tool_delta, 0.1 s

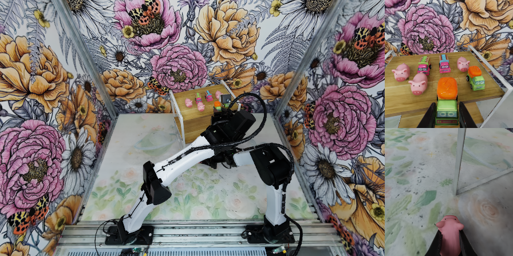R 52 856 485, -85 50 14, 15 -1 99, 21. L 114 507 522, -15 20 97, 99 -1 15, 25. Camera 893, 1 77 64, 100 -1 0

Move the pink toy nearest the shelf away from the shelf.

R503458483523501489495 L496502500499499501496
